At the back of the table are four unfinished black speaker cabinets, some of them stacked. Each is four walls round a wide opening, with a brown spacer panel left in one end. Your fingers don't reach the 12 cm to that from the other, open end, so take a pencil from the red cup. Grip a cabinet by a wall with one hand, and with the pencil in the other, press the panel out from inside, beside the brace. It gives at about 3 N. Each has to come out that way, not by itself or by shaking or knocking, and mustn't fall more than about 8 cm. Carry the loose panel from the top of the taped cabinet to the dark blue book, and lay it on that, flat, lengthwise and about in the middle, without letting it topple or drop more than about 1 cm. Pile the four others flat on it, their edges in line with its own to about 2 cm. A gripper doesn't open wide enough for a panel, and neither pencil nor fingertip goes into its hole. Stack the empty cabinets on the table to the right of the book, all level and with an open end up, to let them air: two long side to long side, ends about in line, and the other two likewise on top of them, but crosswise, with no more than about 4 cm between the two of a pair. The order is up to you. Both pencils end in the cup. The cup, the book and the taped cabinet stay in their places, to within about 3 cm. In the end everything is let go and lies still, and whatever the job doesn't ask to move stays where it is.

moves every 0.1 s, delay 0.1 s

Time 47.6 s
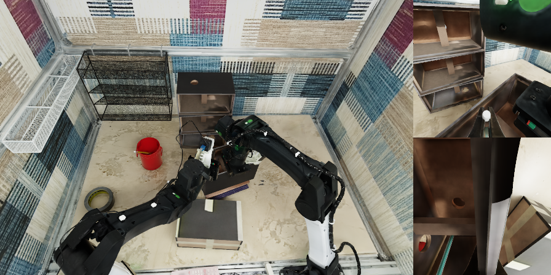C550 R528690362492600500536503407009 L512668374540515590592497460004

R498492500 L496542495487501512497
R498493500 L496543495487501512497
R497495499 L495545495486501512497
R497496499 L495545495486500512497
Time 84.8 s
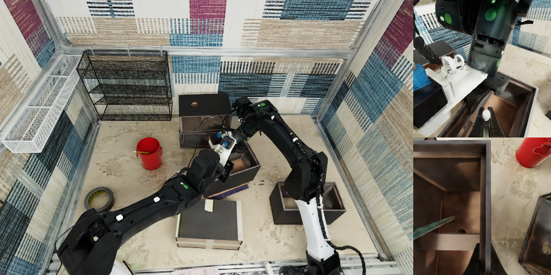C550 R520687380444581486463490592009 L525665369552530580581512442004

R499496500 L496522501495499503497
R499496500 L496524500494499504497
R499495500 L496526500494500505497
R498495500 L495527500494500505497
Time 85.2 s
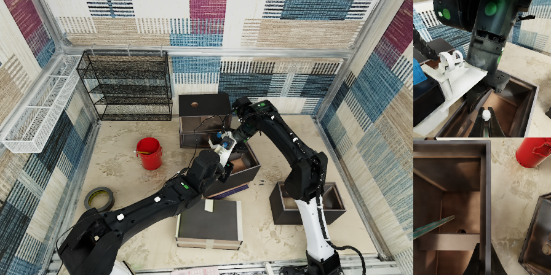C550 R520687380444581486463490592009 L525667369552532579581512442004

R499495500 L495525500494499505497
R498495501 L496523500495499504497
R498497501 L497520500495499504497
R498497501 L497520500495499504497
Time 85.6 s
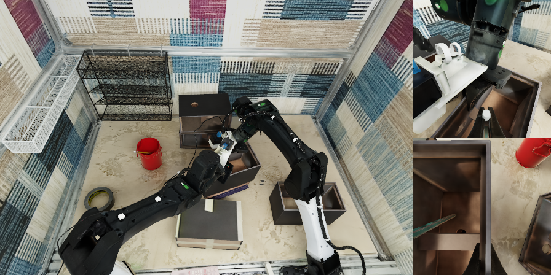C550 R520686380444581486463491593009 L525668369552533579581512442004

R499497501 L497520500495500504497
R499497501 L497520500495500504497
R499497501 L497520499495500504497
R499497500 L497520499495500504497
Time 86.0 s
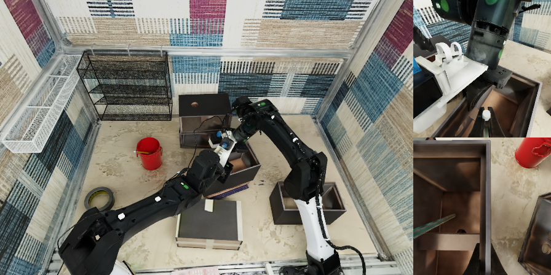C550 R520686380444581486463490593009 L524668369552532579581512443004

R499497500 L498519498495500504497
R499497499 L497518498495500504497
R499496499 L497517497495500503497
R499496499 L497516497496500503497
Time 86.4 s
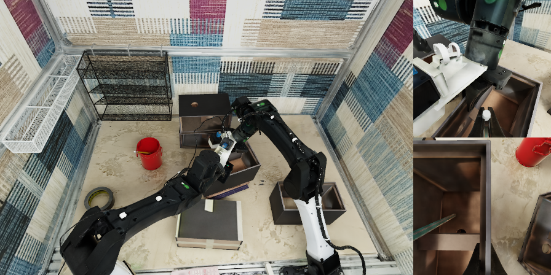C550 R520687380444582487463490592009 L524669369552533579581512443004

R499496499 L497516497496500503497
R500496499 L497516497496500503497
R499496499 L497516497496500504497
R500496499 L496521496494500505497
R500496500 L496525495493500506497
R500496500 L495529495492500507497
R501497500 L495533494491500507497
R501497500 L495533494492500507497
R501497500 L494536494491500508497
R500497500 L494539493490500509497
R500497500 L493541492489500510497
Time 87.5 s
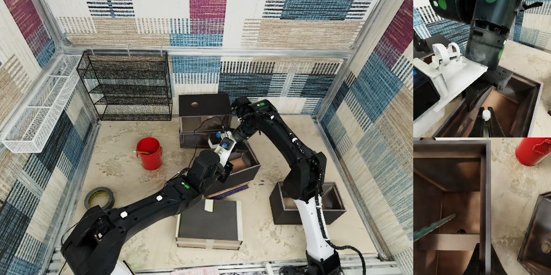C550 R520687381445583487463490592009 L525669370552532579581511443004

R500496499 L492544492488500511497
R500496499 L492546491487500511497
R500497499 L491549490487500512497
R499497499 L491549490487500512497
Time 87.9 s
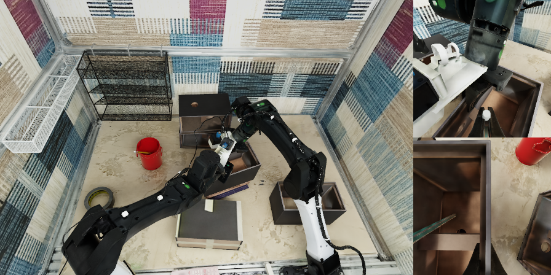C550 R520687381445583487463490592009 L525669370552532579581511443004

R498496498499500503492 L490549490486500512497
R498496498499500503492 L490548490486500512497
R498496498499500503492 L490548489486500512497
R498496497498500503492 L490548489486500512497
R498496497498500503492 L490548489487500512497
R498496497499500503492 L490548489487500512497
R498496497499500503492 L490548489487500512497
R498495498499500503492 L490548489487500512497
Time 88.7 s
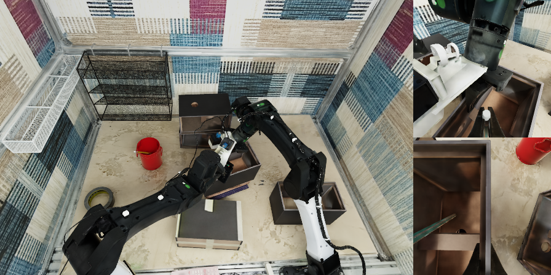C550 R520689381446583487463491592009 L525671370552533579581511442004

R497492498500500503492 L489544489488500512497
R497490499500500504492 L489543490488500512497
R497486499500500504492 L489543490488500512497
R497483498500500504492 L489542490488500512497
R498478499500500504492 L489543490488499512497
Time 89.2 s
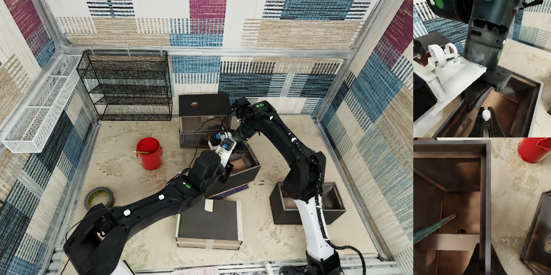C550 R521688381446583487463490593009 L526670370552532579581510442004

R498476500500499504492 L489544489488500513497
R496480498499499504492 L488547488487500513497
R492492496496498505492 L487556486484500515497
R492515496493498501491 L491533491491500510497
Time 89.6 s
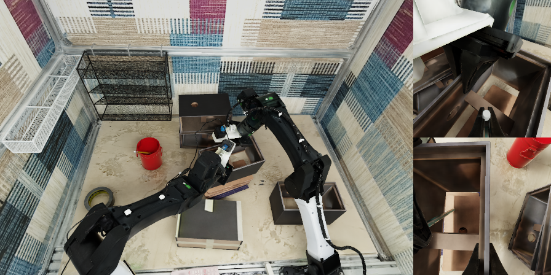C550 R522677383443582494464482592010 L525673370551536578581510443004

R493519494491499500491 L492534489491500511497
R492519494491499500491 L492534489491501511497
R492519494491499500491 L492534489491501511497
R493519495491499500491 L492534489491501511497
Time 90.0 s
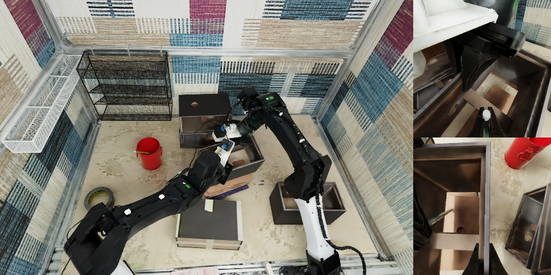C550 R522678382443582493464483592010 L525673370551536578581509442004

R493517495492499501491 L492532490492500511497
R492514496494499501491 L492532490492500511497
R493511498496498501491 L492532490492501511497
R493510499497498501491 L493532490492501511497
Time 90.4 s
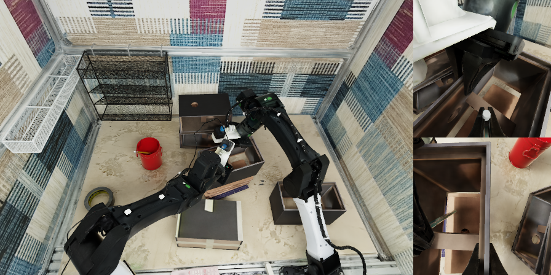C550 R522680381443582488465489593010 L525674370551537578581509442004

R495508500 L493532490492501511497
R497504502 L492531490492501511497
R501501504 L492531490492501511497
R503499504503500500492 L492531490492500511497
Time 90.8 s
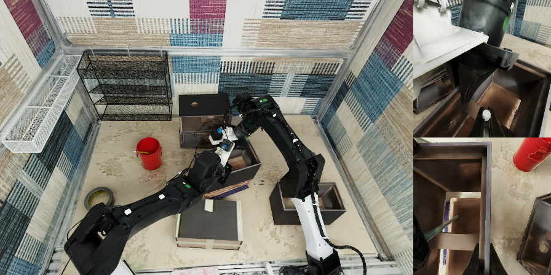C550 R520682380443581485464491593009 L525674370551537578581509442004

R504500503 L492531490492500511497
R504500503 L492531490492500510497
R504498502 L492531490492501510497
R503496501 L493531490492501510497
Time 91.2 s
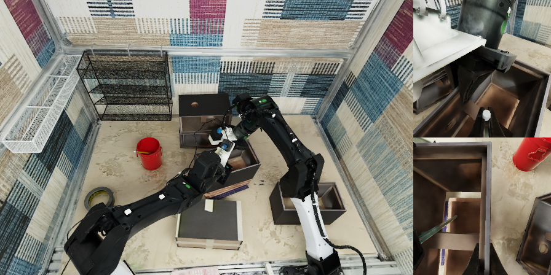C550 R519683381443581485464491593009 L525674370551537578581509442004

R503496500 L493531490492501510497
R503496500 L492531490492500511497
R502495500 L492531490492500511497
R502493500 L492531490492500511497
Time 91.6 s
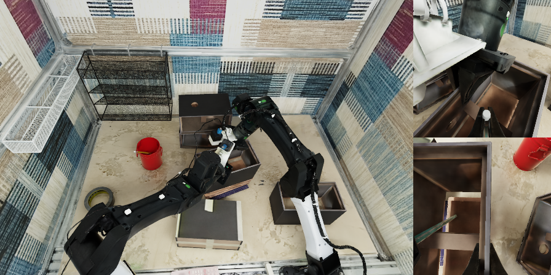C550 R520684381443581485463491593009 L525674370551537578581509442004

R502493499 L493531490492501510497
R502493499 L493531490492501510497
R501494499 L493531490492501510497
R501496500 L492531490492500510497
L492531490492500510497
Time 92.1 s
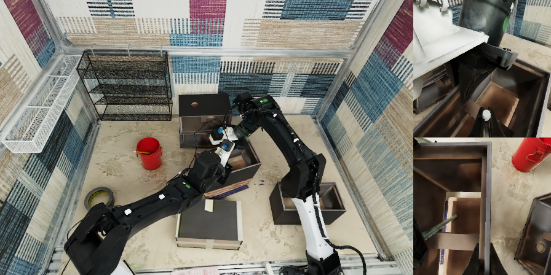C550 R520681381442580486463489592009 L525674370551537578581509442004

R501503501 L492531490492500510497
R501503501 L492531490492500511497
R500503501 L493526491493500509497
R500504500 L494522491494500508497
R500505500 L495508493497500505497
R500506499 L497495494501500502497
R500504500 L498480495504500500497
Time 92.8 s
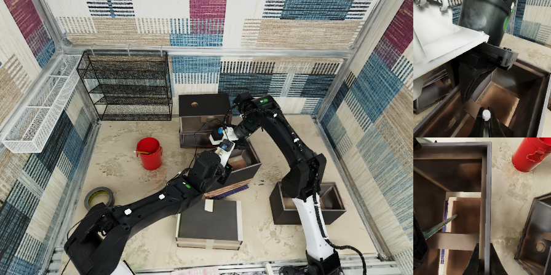C550 R520683380443581486463490592009 L525674370551537578581510442004

R499501500 L499466495507500497497
R499498501 L499458497508500495497
R499498500 L498444495509500495497
R499498500 L497431493510500494497
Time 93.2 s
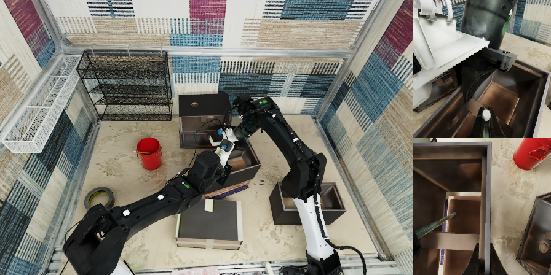C550 R520684381443581486463490592009 L524674369551539577581510442004

R499498499 L498416492512500492497
R499498499 L500417495514500490497
L502425497515500490497
L501437498514500491497
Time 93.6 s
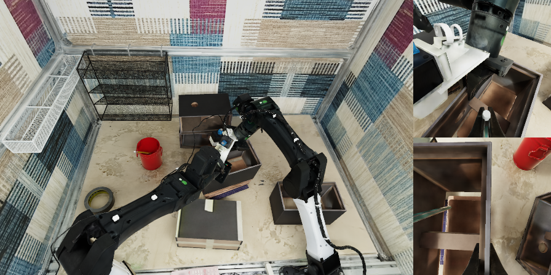C550 R520683380443581486463490592009 L523666367551540576580510441004

L501429497514499490497
L502427498515499489497
L502425499516499488497
L500417496517499488497
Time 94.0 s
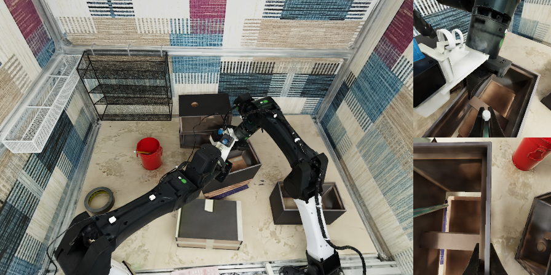C550 R520683380443581487464489593009 L523664367550541576580511441004

L499423497516499488497
L500425497516500488497
L499417495516500488497
L499423496516500488497
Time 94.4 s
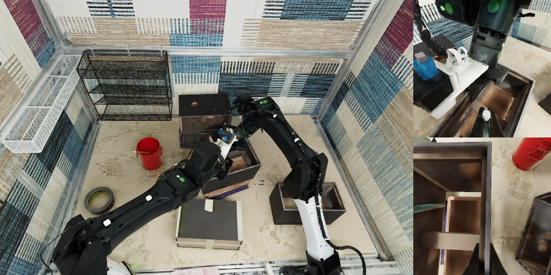C550 R520683380443581487464489593009 L522659366551540576580511441004

L500425497516500488497
L499432496515499489497
L499422494516500489497
L499422494516500488497
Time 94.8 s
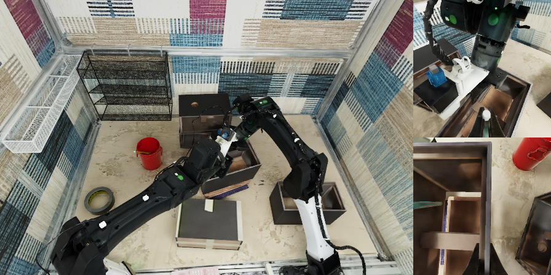C550 R520683380443581487464489593009 L523655365551540576580511441004

L499425496516499488497
L497420493516499488497
L497425493515499489497
L497427494516499488497
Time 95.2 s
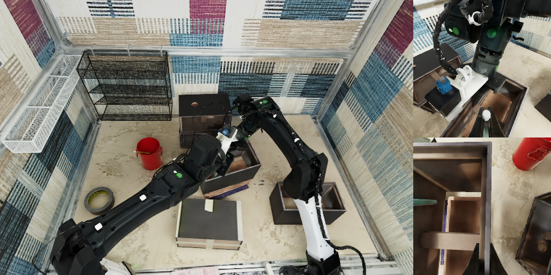C550 R520683380443581487464489593009 L523649365551538577580511441004

L495421492516499488497
L495426493515499489497
L496427493516499488497
L495433494515499488497
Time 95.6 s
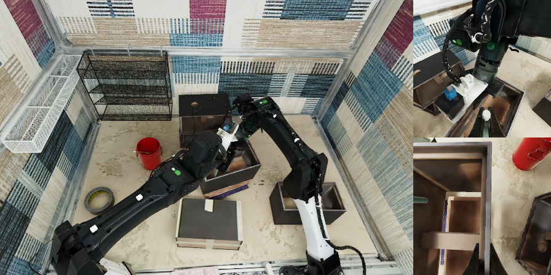C550 R520683380443581487464489593009 L523644364552536578580511441004

L494425491515500489497
L494425491515500488497
L495426492516500488497
L494423490516500488497
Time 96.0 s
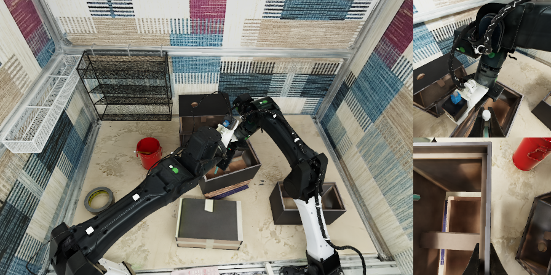C550 R520683380443581487464489593009 L523640364552535578580511441004

L493428490515500489497
L494428491515499488497
L492423490515499488497
L493429490514499489497
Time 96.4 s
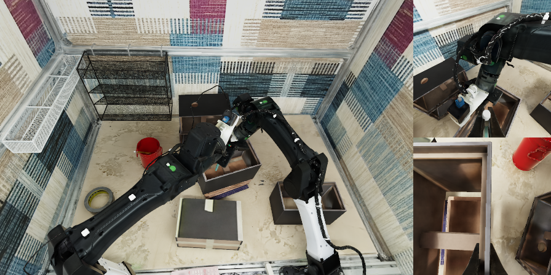C550 R520683380443581487464489593009 L522634363553533578580511441004

R505499501 L479426494514500488497
R509498502500501500492 L466432498512501488497
R511498502 L463437498511502489497
R509497500 L472435494513502488497
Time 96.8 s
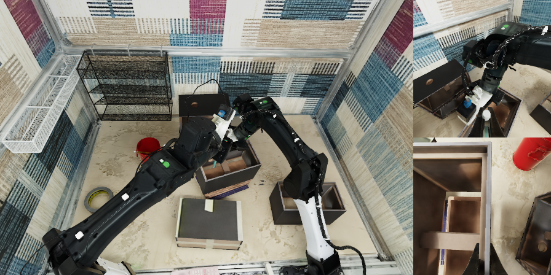C550 R520683380443581486464490593009 L515631365551535579582509443004

R516494502501502500492 L473434490514505488497
R523490502502503501492 L467439493513506489497
R529488503503503501492 L456441497513506489497
R525488503503502501492 L465441494514505490497
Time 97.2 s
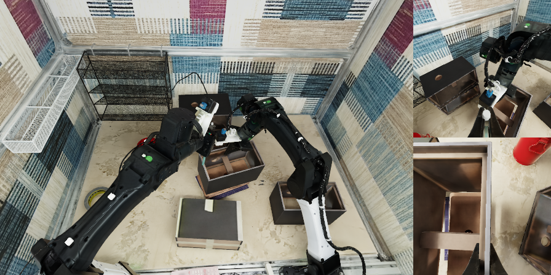C550 R527682381443581489468491594009 L502629369552535578582504443004

R528488505504503502492 L470441490515508490497
R532490504503503502492 L470444491514509491497
R538491503502504501492 L463444494514509491497
R530491502502502501492 L472443491516507493497
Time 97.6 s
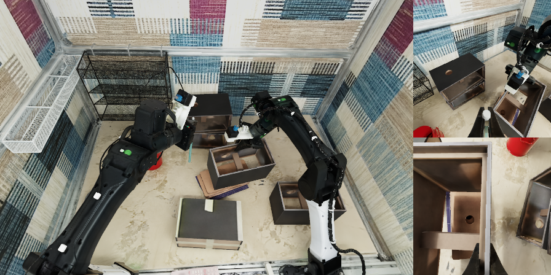C550 R537679383442581495474488596009 L489628372554536576582498443004

R531490503502503502492 L477443489516509494497
R533491502502503502492 L475445490516510495497
R537491500501503502492 L466446494516509495497
R527493499 L475451495516508496497
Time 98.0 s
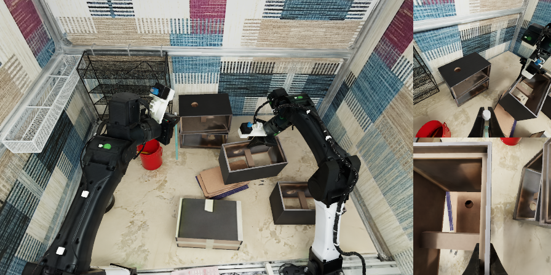C550 R547676384442581500479485597009 L479624373557534575581494441004

R531495500500502502492 L495458491516509498497
R533498500500502503492 L508460488516509499497
R535499499499502503492 L509457488517507500497
R537503498499502503492 L507457490517505500497
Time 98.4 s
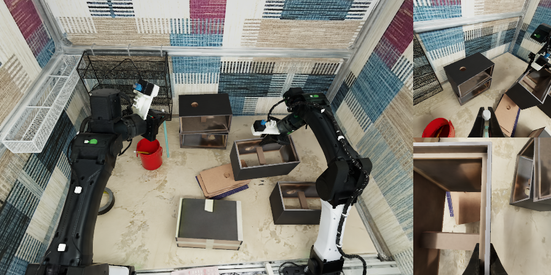C550 R559675386442582505485483597009 L476625373561534572578491438004

R539506499499503503492 L505457491517504500497
R533508499498502504492 L505457492518503500497
R531513500498501504492 L504460493517502500497
R530517501498501504492 L503468494514501500497
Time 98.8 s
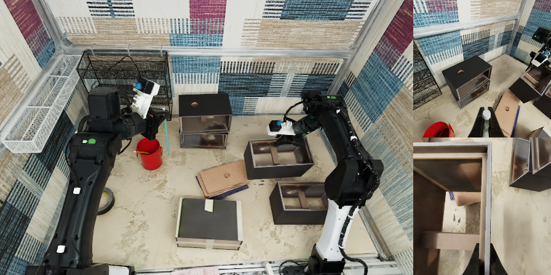C550 R574677388444582510492483598009 L477619372562529573577496436004

R528521500497501504492 L502475495511501500497
R530522500496501504492 L501484497507500500497
R532523502496501504492 L500494500
R530524502496501504492 L500501502
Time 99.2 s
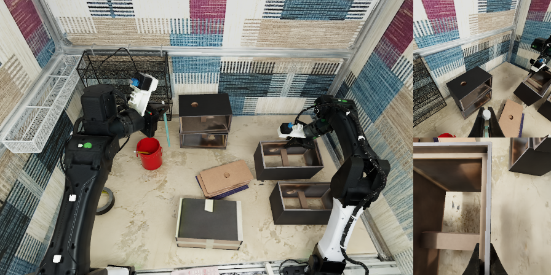C550 R584680388444582512495482598009 L477613370563522574576502435004

R529530502494501504492 L499504502
R525534501492501505492 L499504502
R517534501491500505492 L499504502
R511533500491499505492 L499504502
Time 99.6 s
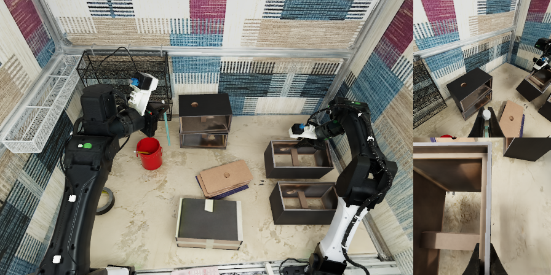C550 R594683390446582516500480598009 L477613370563522574576502435004

R508530499491499505492 L499504502
R504529495489499505492 L499504502
R500529491486498506492 L499504502
R498532489484498506492 L499504502
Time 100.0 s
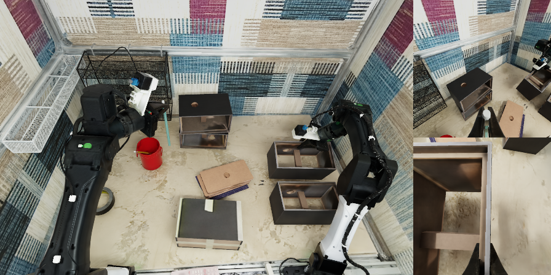C550 R596685390446582516500481598009 L477613370563522574576502435004

R498532487483499505492 L499504502
R499530486483499505492 L499504502
R499526486485499505492 L500503502
R499527485484499505492 L500503501
